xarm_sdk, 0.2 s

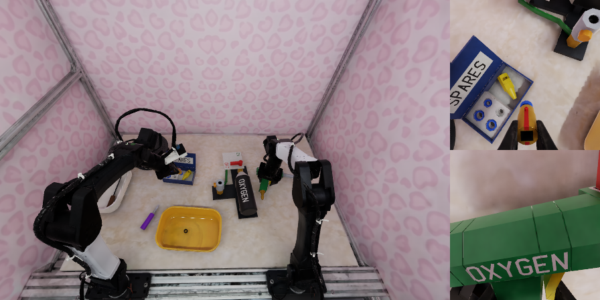R 394 -257 41, -2 6 -100, -36 -93 -4, 45. L 385 150 148, 28 -50 -82, -89 -45 -3, 19. Camera -105 -28 828, 66 -4 -75, -2 -100 3
right.set_servo_cartesian([394.4, -257.3, 41.5, -177.4, 2.5, -21.2])
right.set_gripper_position(413)
left.set_servo_cartesian([384.9, 149.7, 147.8, -178.1, -34.6, -64.2])
left.set_gripper_position(172)

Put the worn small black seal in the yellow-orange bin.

right.set_servo_cartesian([389.1, -210.6, 153.8, -167.4, -14.8, -10.3])
right.set_gripper_position(0)
left.set_servo_cartesian([351.9, 112.7, 236.9, -179.3, -59.3, -52.8])
left.set_gripper_position(0)
